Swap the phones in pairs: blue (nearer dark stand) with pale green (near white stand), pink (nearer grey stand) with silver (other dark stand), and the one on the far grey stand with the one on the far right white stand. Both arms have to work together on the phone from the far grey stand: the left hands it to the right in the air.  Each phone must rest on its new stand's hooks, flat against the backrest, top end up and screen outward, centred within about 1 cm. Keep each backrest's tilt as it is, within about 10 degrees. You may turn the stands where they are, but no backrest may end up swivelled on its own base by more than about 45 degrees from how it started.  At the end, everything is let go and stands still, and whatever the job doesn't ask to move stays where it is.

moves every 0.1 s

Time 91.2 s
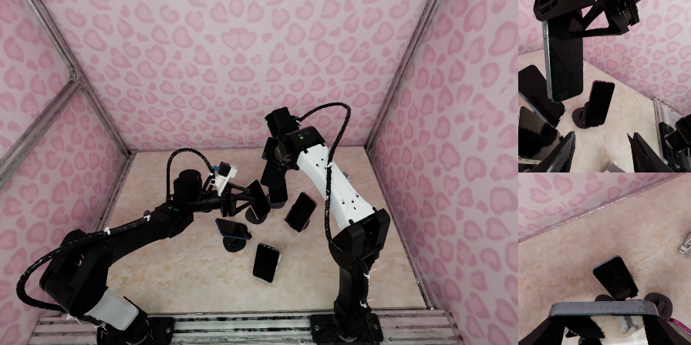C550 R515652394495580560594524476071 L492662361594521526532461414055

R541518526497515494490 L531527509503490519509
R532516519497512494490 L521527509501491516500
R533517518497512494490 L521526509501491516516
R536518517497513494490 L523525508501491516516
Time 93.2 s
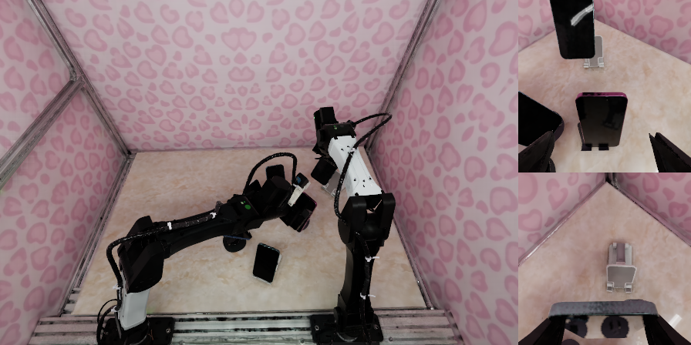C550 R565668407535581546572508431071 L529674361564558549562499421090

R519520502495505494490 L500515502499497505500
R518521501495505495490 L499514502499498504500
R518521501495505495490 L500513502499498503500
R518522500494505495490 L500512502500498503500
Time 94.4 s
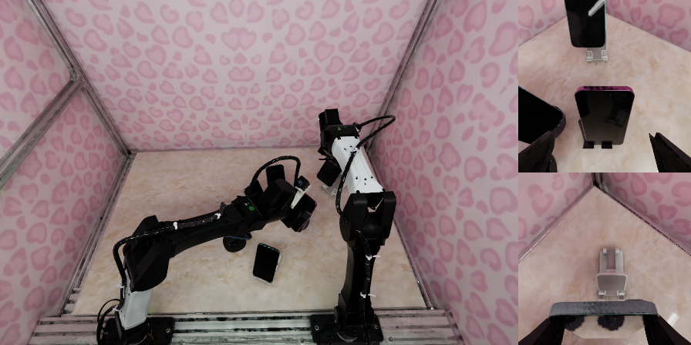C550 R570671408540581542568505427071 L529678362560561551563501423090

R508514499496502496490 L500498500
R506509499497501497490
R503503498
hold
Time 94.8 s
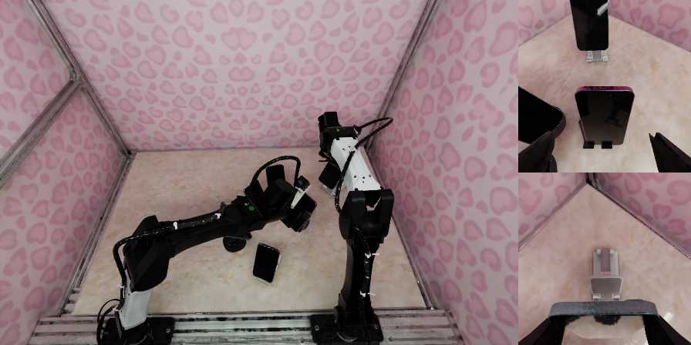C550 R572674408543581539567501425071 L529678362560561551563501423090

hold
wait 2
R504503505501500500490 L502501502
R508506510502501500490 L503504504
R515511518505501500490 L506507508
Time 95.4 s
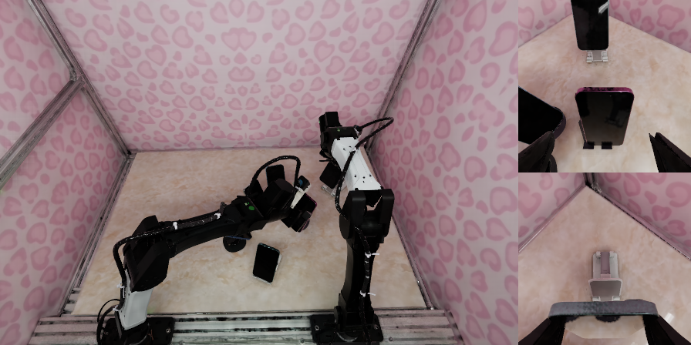C550 R574675409544581540566501425071 L529678362561561551563501423090

R520516525506501500490 L509511511499499500500
R519519526506499500490 L512516514
R516520525505498500490 L513520514
R507522518503496501490 L511520513
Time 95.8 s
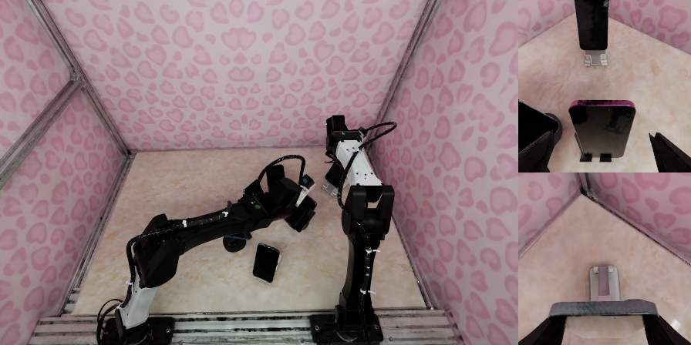C550 R581681414546579541564503423071 L533680365561561551563501423090

R499523514501495502490 L510519513
R494522509500495503490 L508516512
R492520507500495504490 L507513511
R492514505500495504490 L503510509
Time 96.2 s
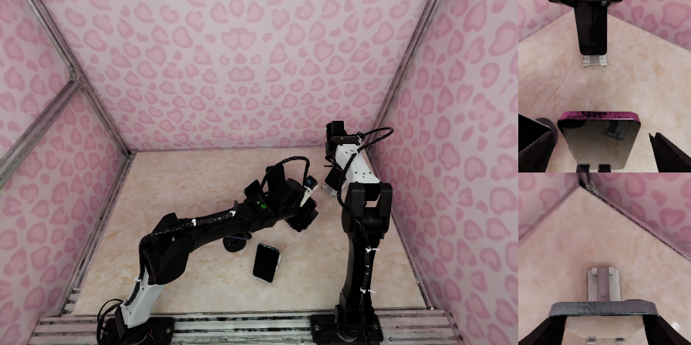C550 R582688415545580540565501424071 L536684367560562551563501423090

R492512505501496504490 L503509509
R492510506501496504490 L502509509
R492511505501496504490 L502510510
R492509505501497503490 L501511509
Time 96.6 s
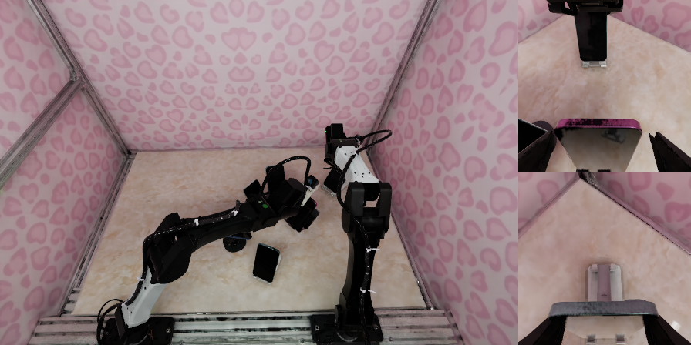C550 R581691415544580540566501425071 L537684368560561551564501423090

R494509503500497502490 L502510507
R495508502 L503509505
R496509500500498501490 L504508504
R496507500 L503509504
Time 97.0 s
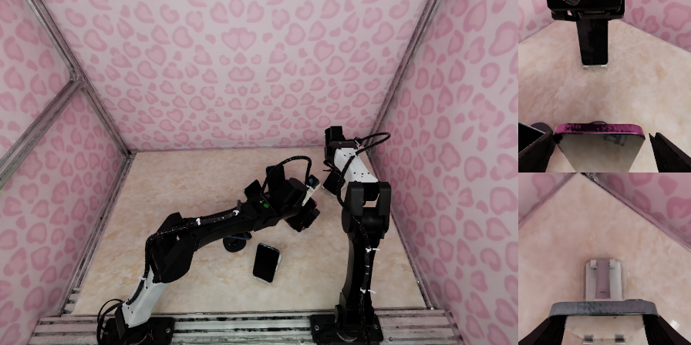C550 R581693414544581539566501425071 L538685368561561551564501423090

R496504501 L502509503
R496504501 L501510502
R496504501 L501509502
R496504501 L501509502
R496504501 L501509502
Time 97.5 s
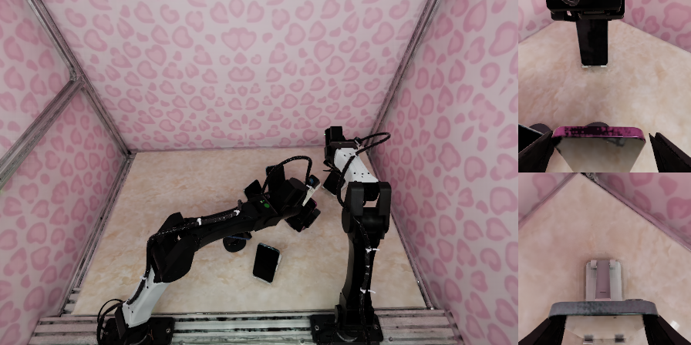C550 R581693414544581540566501425071 L538685369560561551564501423090

R496503501 L500508502
R496504501 L500504502
R496504501
R496504501 L500499502
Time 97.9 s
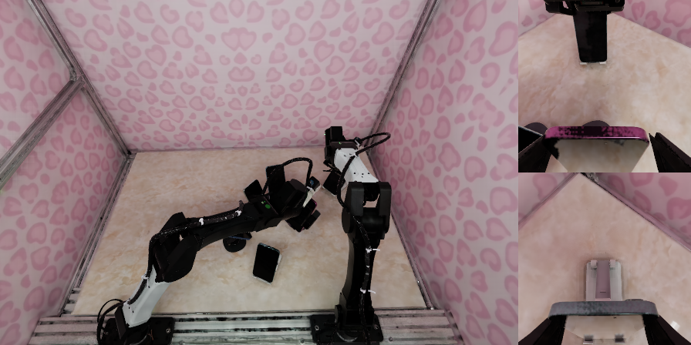C550 R581693414544580540566501425071 L539687368560562550563501422090

R496503501 L500498502
R496504501 L499498502
R496504501 L500499502
R496504501
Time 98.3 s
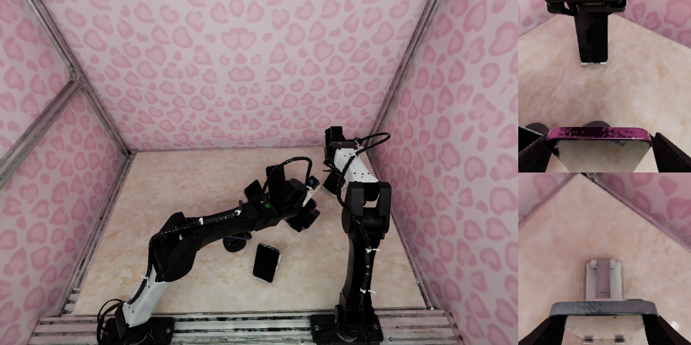C550 R581693414544580540566501425071 L538687369560562550563501423090

R496504501
R496503501
R496504501
R496503501500499501520 L501499500501501499493
R496504501500499501520 L500500500501501499493
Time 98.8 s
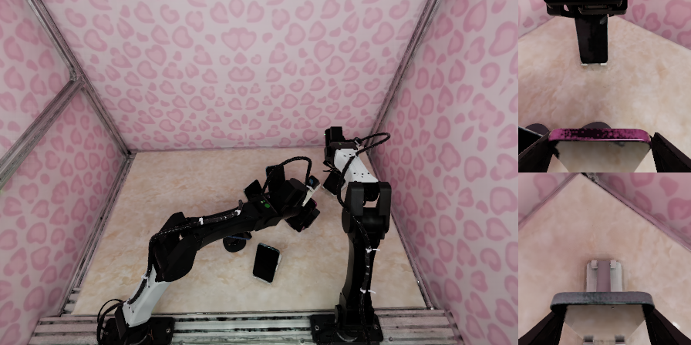C550 R581694414544580540567501425083 L539687369561561550563501423086

R497503500499499501514 L500500500500501500486
R497501500 L498502499500500501486
R498500500 L498503499500500501486
R498500500 L498503498500500501486
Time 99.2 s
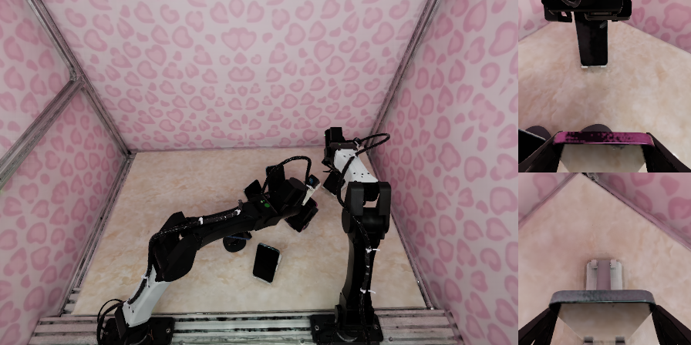C550 R581694414544580540567501425090 L539686370562560551563500423072

L498503498500500501486
L498503498500500501493
L498503498500500501493
R495493497 L498503498499500502493
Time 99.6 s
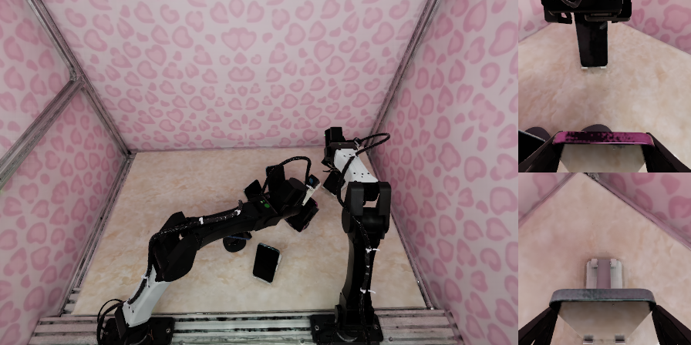C550 R581694414543581540567501426090 L539686370562560551563500423072

R491487493499499500500 L498503498
R488481489499498499500 L499501499
R484474487499497498500 L500498500
R484468488502497502500 L500482500501500500490
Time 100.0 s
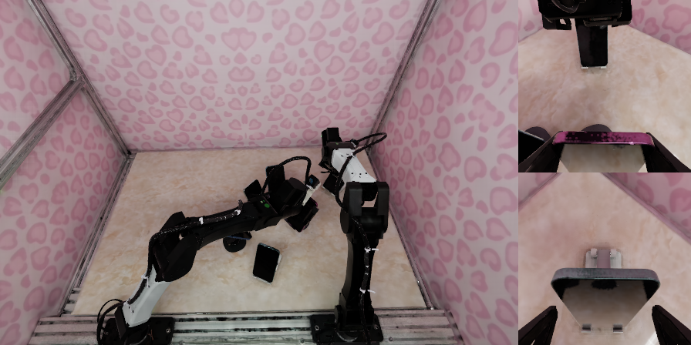C550 R577695411542583537569497427090 L539686370562560551563500423072

R487462489505497505500 L500467500502500499490
R494463492506498506500 L501466501503500498490
R499463491506495507500 L501458501504500496490
R504466490504492508500 L501449501506500493490
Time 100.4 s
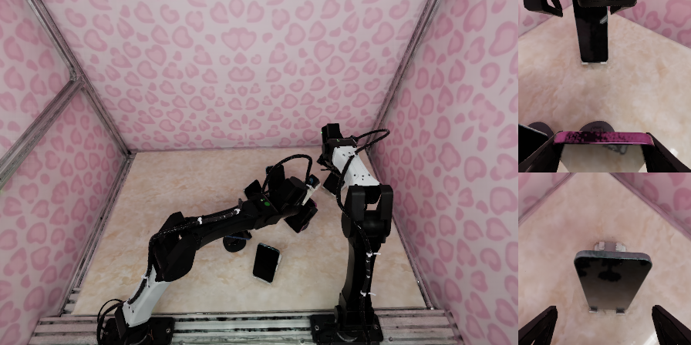C550 R574688410536584540572503430090 L538686369560563549563501423072

R508463488503485508500 L500445500507500492490
R509460485501480507500 L499440499507500491490
R502462483501475505500 L498435498508500491490
R494466483500471502500 L496433497508500491490
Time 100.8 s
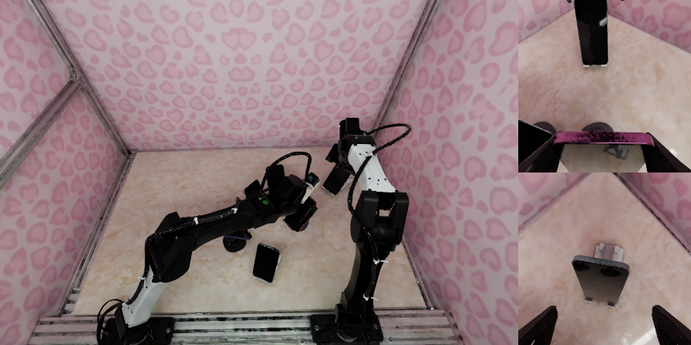C550 R578679407523586545581509442090 L537682368561562550563501422072

R480471483501468501500 L492431494507499491490
R471477481501467500500 L488430493506499492490
R464484479501469499500 L477432491505495493490
R460486480502472499500 L468435491503491494490
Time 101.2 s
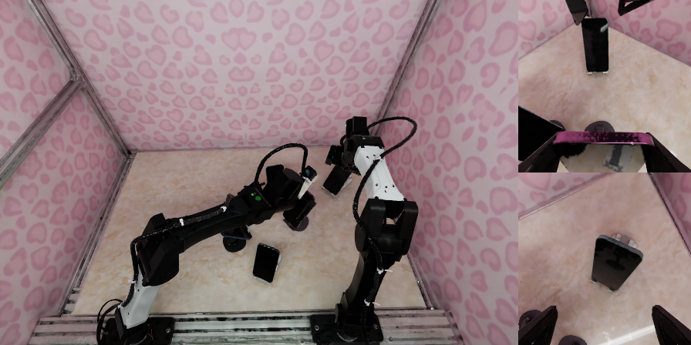C550 R572675402509587549593509466090 L533671366561560552564501423072

R463488484504477500500 L468443491503490495490
R461488487505478500500 L465447493502487495490
R463487489506480500500 L461453493501484495490
R463487489507480500500 L455458492499482496490
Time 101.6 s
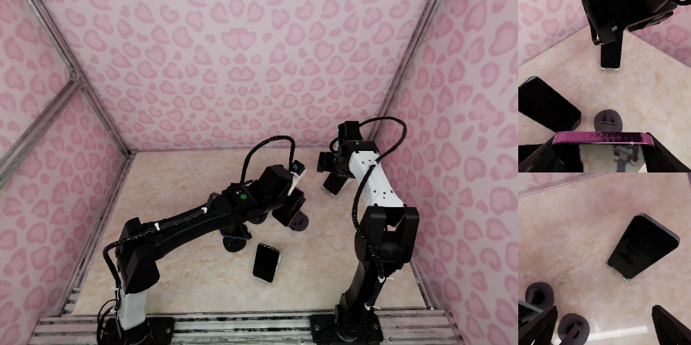C550 R561675397499587549598509485090 L522663364554561557572501431072

R472486492507485500500 L466462495500485495490
R471486492508485500500 L465462493501485495490
R469486492508484500500 L462465491501483495490
R463488489508481500500 L455467487500481496490
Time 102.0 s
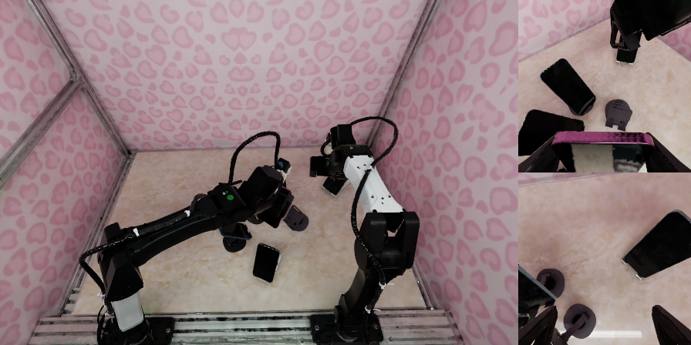C550 R553674394492586550600509499090 L511659361545564562581500441072

R458488487508480501500 L453466484500480495490
R457488487508480501500 L453466483500479494490
R458488487508480501500 L453471483500479495490
R458488488508480501500 L453478482500479495490
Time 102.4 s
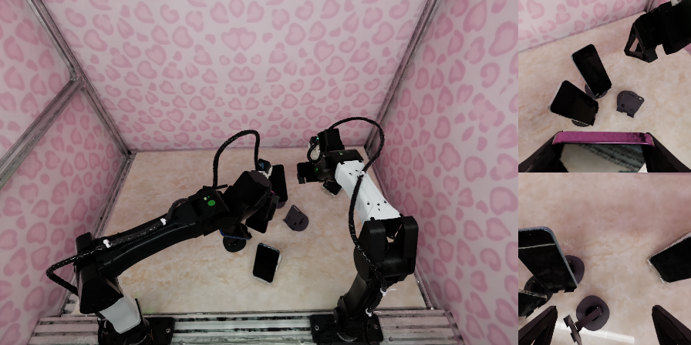C550 R540674390483585550598509518090 L499654356535565567590497456072

R459489487508480501500 L452484481500479496490
R458490487508480501500 L451487479500478497490
R458490486508481501500 L452489479500478497490
R457490486509481501500 L452493479500478497490
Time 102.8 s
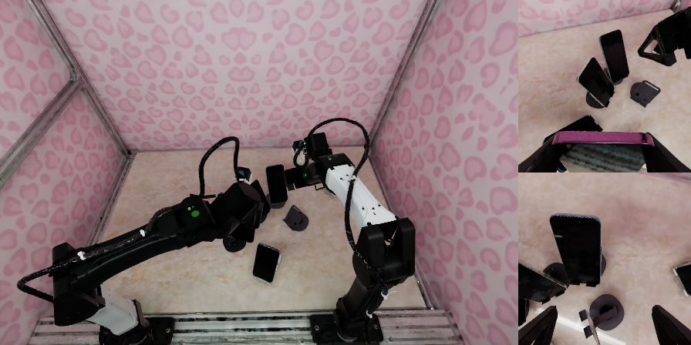C550 R527674386474584548593508536090 L486655348523568570596496472072

R458490486509481501500 L451497478500478497490
R470490490508486502500 L463495485502483498490
R470490491508486502500 L465499485502483498490
R467490490508485502500 L466503484503482498490
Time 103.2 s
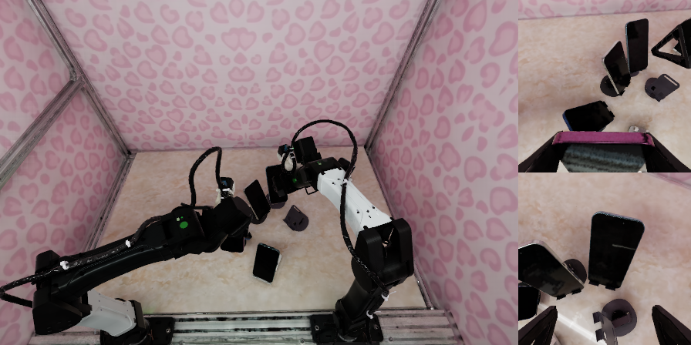C550 R518675383468583546587506549090 L476658342513570571599495487072

R460491487508482502500 L461510480502481498490
R467491489507485502500 L468504486503484498490
R472492490506487502500 L471502489503485498490
R476494491506488502500 L475501491504485498490
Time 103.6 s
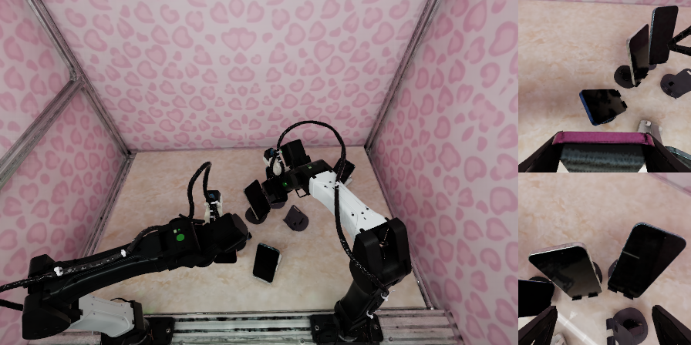C550 R508674380462581544579504561090 L469664336505571570600493499072

R475495491505488502500 L475504490504486499490
R474495491505489502500 L476503490504488500490
R479496493504491502500 L479499494504490500490
R483497495504492502500 L481496496505491500490
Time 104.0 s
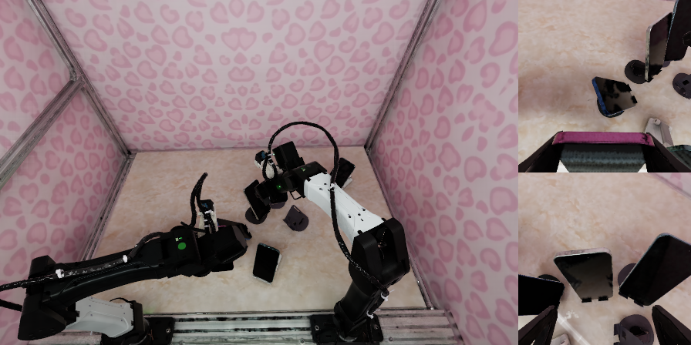C550 R502674377459580543574502567090 L465669333500572569599493508072

R486498497503493502500 L483495497505492501490
R486498497503493502500 L484495497505493501490
R485499497503493502500 L485495497505494502490
R485499497503493502500 L485495497505494502490
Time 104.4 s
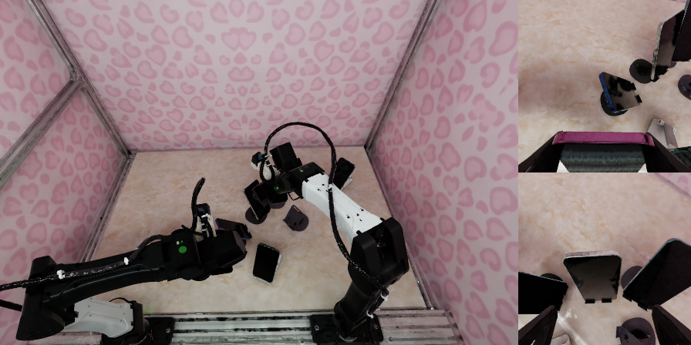C550 R500674376457580542571501570090 L463671331497572569599492513072

R485498498503494503500 L485495497505494502490
R487498499503495503500 L486493499505495502490
R490498500503496503500 L487491501505496502490
R491498500502496502500 L488489502505497502490
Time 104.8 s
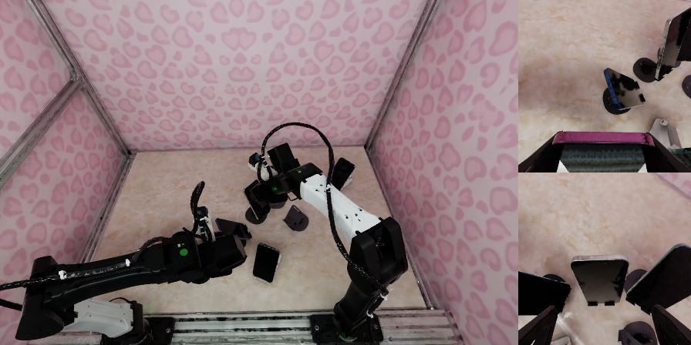C550 R498674376456580541570501572090 L462673330496573569598491515072

R493498499502497502500 L489488502505497503490
R493498499502497502500 L489488502505498503490
R493497499502497502500 L490489502505498503490
R494497499502497502500 L492489502505498502490
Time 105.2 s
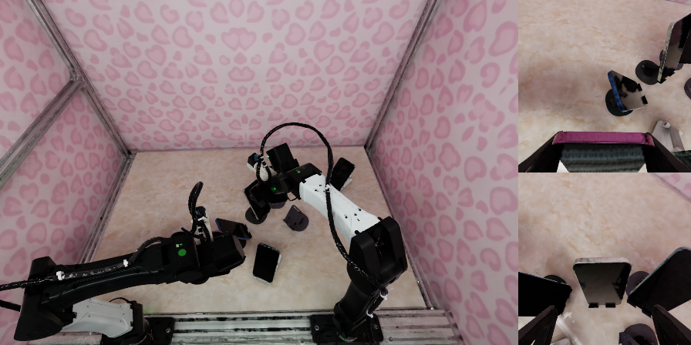C550 R497674376455579541568501573090 L461672330494571570598492516072

R496498499 L495491502504499502490
R498500499 L498494502
R500501499 L500496501
L502497501
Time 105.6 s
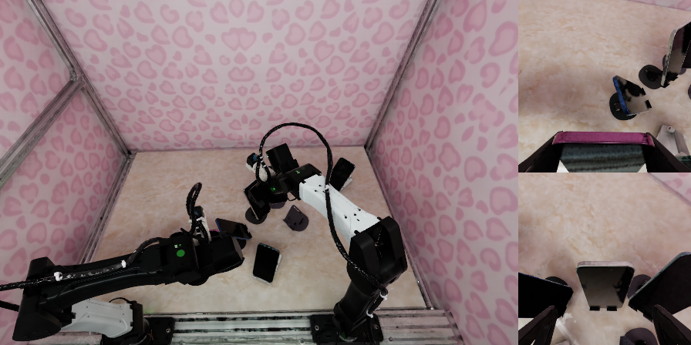C550 R496674376453578541567501574090 L459670331492569572598494517072

L503497500
L502498500
hold
hold
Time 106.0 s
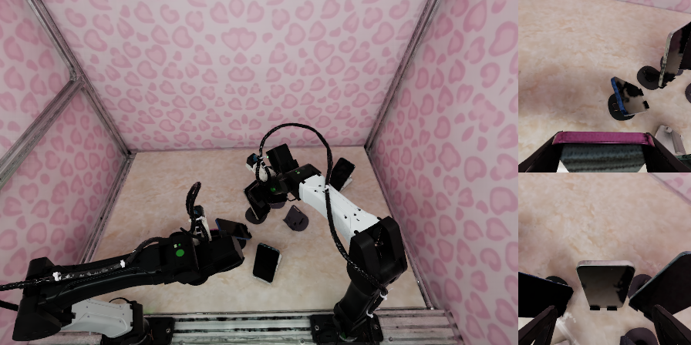C550 R496674376453578541567501574090 L459670331492569572598493517072

hold
R501498500
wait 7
R499503503501501500500
R497508507501502499500
R494516512502502498500
R492522517503503496500
R493524515502503496500
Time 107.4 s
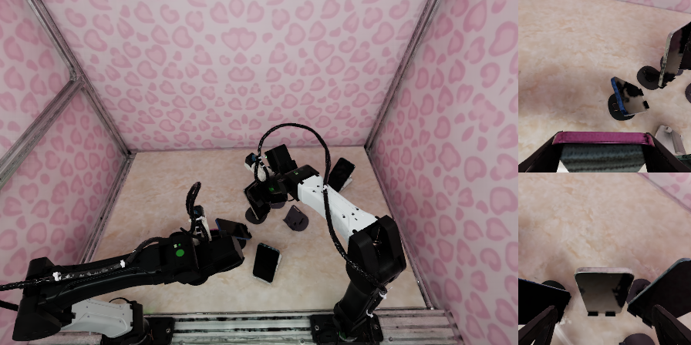C550 R494675378453577544567499574090 L459670331492569572598493517072

R493528515500503496500
R493526513499503497500
R492523513
R494520510
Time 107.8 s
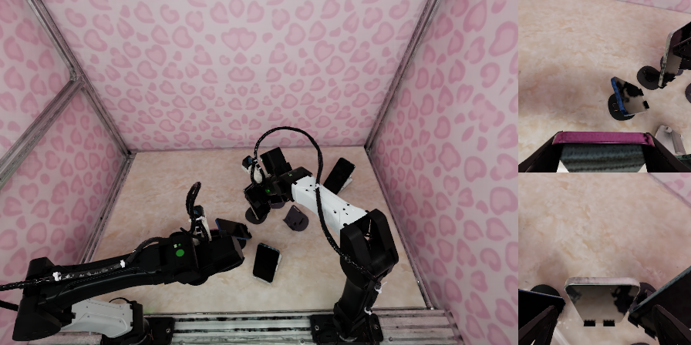C550 R492680380455578544567497574090 L459670331492569572598493517072

R495518509
R496517509
R495520508498502499500
R496520507498502498500
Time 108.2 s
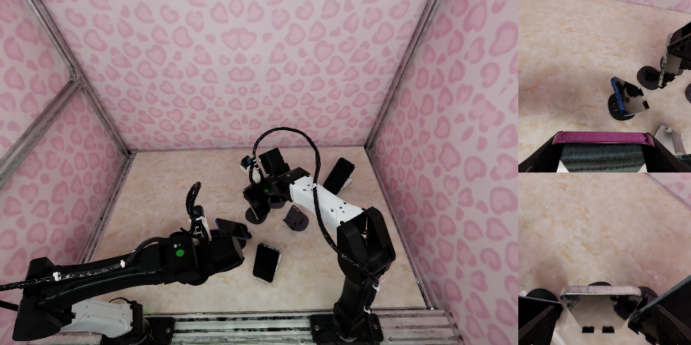C550 R491681382455577544567497574090 L459670331492569572598493517072

R495519505497502499500
R492517504496502501500
R492516504496502501500
R493515503496502501500
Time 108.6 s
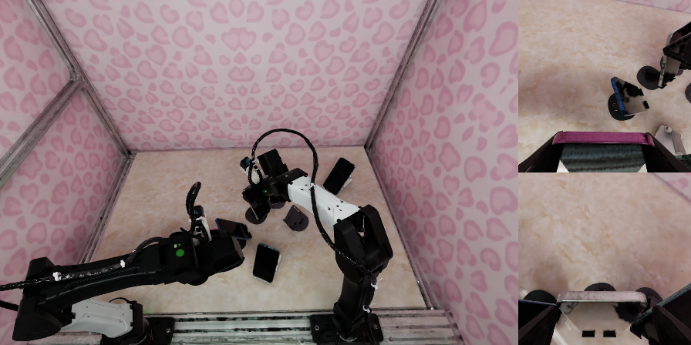C550 R491683382455578543567498574090 L459670331492569572598493517072

R494513503497502501500
R494510503497502501500
R495510503497502501500
R495511503
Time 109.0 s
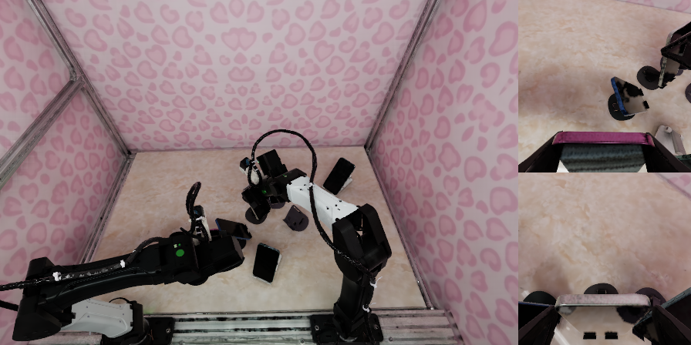C550 R490685382455578543568499573090 L459670331492569572598493517072

R496509502
R497503502
R498498502
R498496502
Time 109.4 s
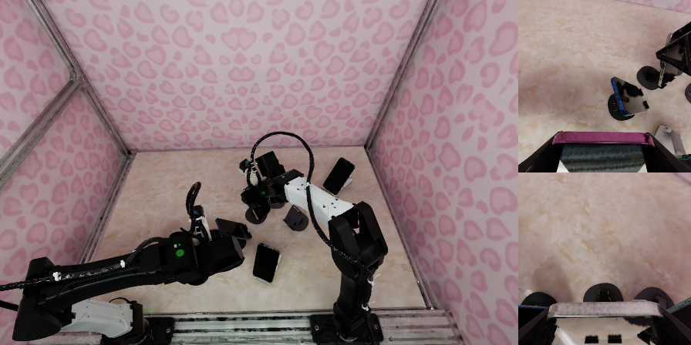C550 R489687382455579541569501572090 L459670331493569572598493517072

R499496502
R499497502
R500498501
hold
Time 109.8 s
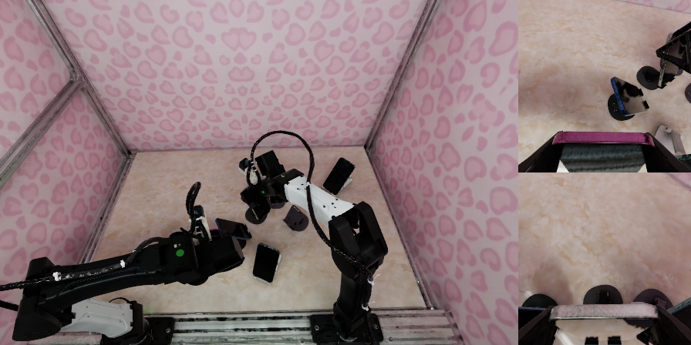C550 R489686383455579542569501572090 L459670331493569572598493517072

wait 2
R500500500501499499493
R500500500501499499493
R500500500500499500486
R500500500500500500486
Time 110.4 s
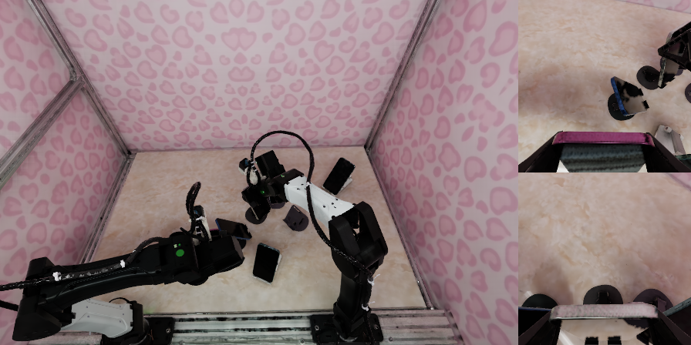C550 R489686383455579542569501572076 L459670331493569572598493517072

R500500500500500500486
R500500500500500500486
R500500500500500500487
R501500500500500499493
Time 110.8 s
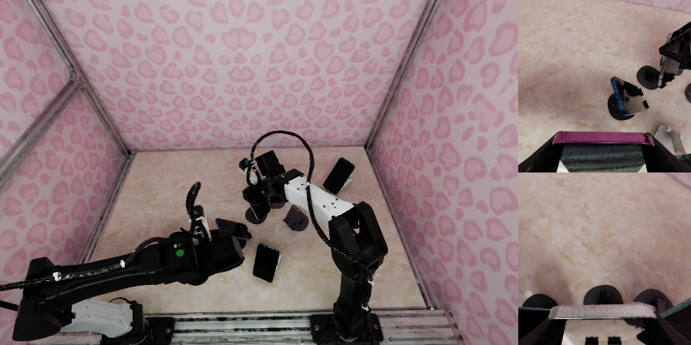C550 R489686383455579542569501572071 L460670331493569572598493517072

R500500500500500500493
R500500501500502500493
R500500501500504500490
R501500502500509500490
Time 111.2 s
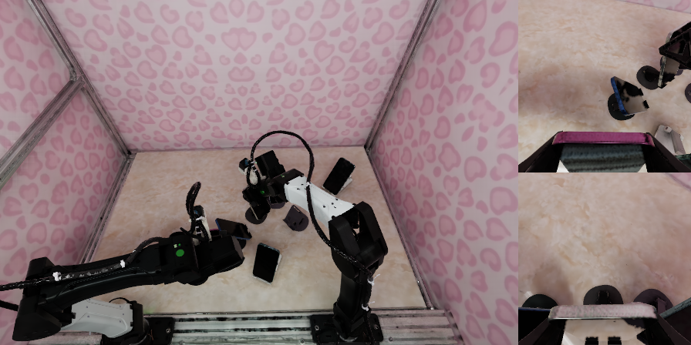C550 R489686383455579542570501572071 L460670331493569572598493517072

R502500503500514500490
R504500504500520500490
R506500505500524500490
R508500505501527500490
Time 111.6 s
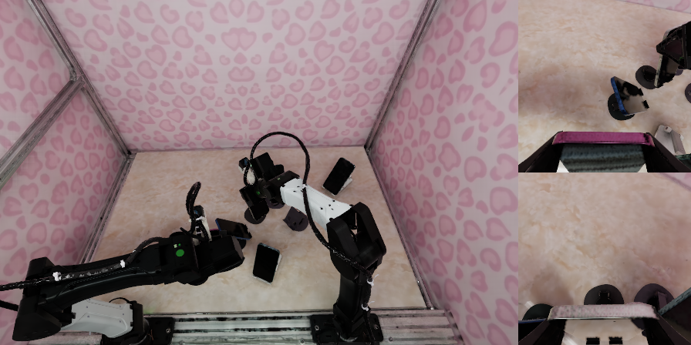C550 R488686383462579548579501561071 L460670331493569572598493517072

R510499506501529500490
R511499506501528501490
R513499507500527501490
R512499507500523500490
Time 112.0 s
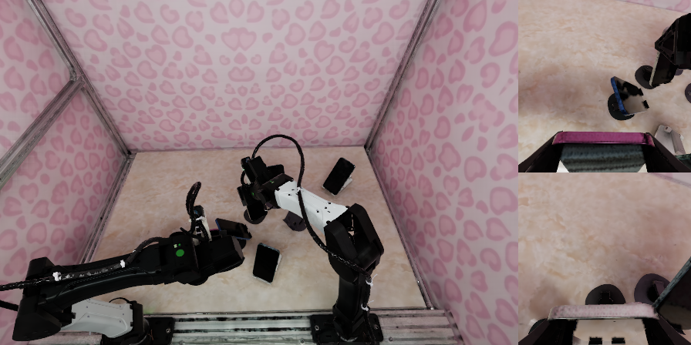C550 R489686383473579555590501543071 L460670331493569572598493517072

R512499506500519500490
R511499505501514499490
R510499504501510499490
R509499503501507498490
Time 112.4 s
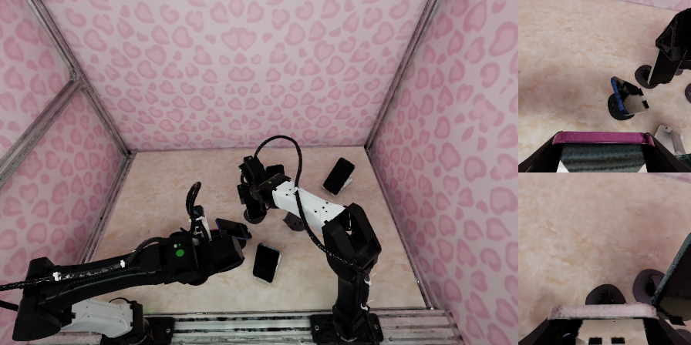C550 R489686384477579557594502534071 L460670331493569572598493517072

R508499503501506498490
R508499503501505498490
R507499502501504498490
R505499502
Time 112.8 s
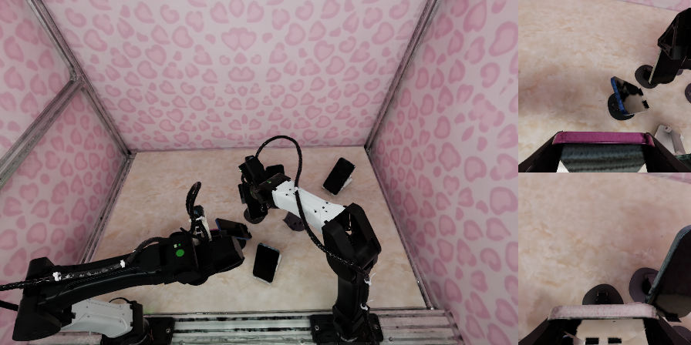C550 R491686385481579558595501530071 L460670331493569572598493517072

R503499501
hold
hold
hold
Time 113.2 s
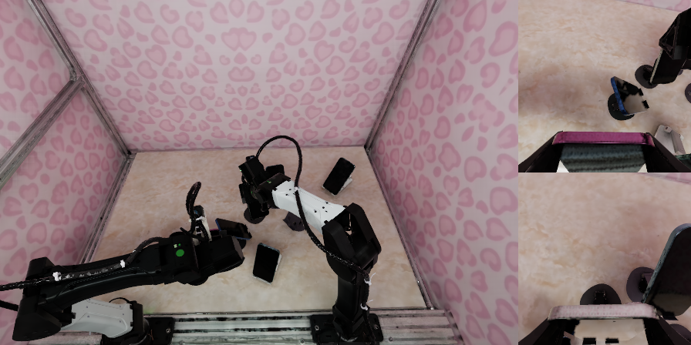C550 R492686385482579559596500529071 L460670331493569572598493517072

hold
R499494501
R499489502
R500476502503500501490
R500466501505500501490
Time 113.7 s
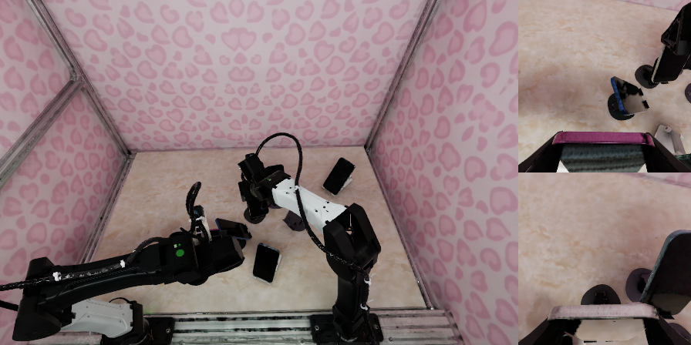C550 R491683385483579559596500529071 L460670331493569572598493517072

R501464499505500502490
R501461497506500503490
R501460496506499503490
R501459495507499503490
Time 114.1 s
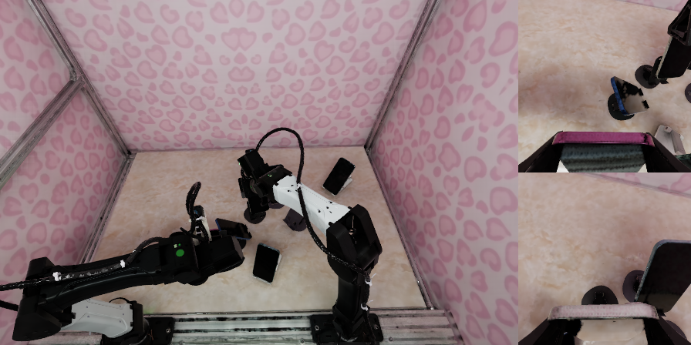C550 R492678385483578560596499528071 L460670331493569572598493517072

R501455494507499504490
R502454492507499503490
R507459491506500503490 L502497504499499500490
R512465491505501503490 L504494508498498500490
